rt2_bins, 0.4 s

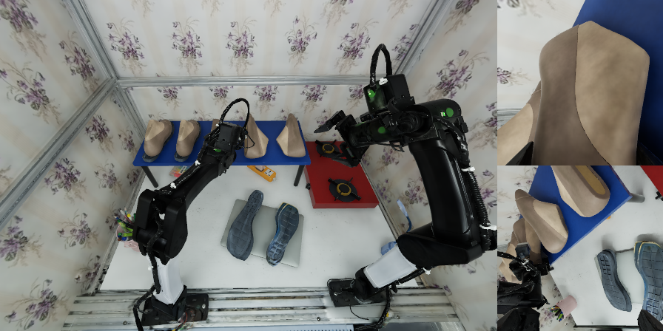R 322 -180 393, 52 39 -76, -53 -55 -64, 94. L 520 157 238, 85 24 -46, -31 -47 -82, 77. Camera -74 83 789, 64 -6 -76, -8 -100 1

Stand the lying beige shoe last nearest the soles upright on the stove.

0 128 128 128 128 128 128 1 91 131 124 128 128 129 160
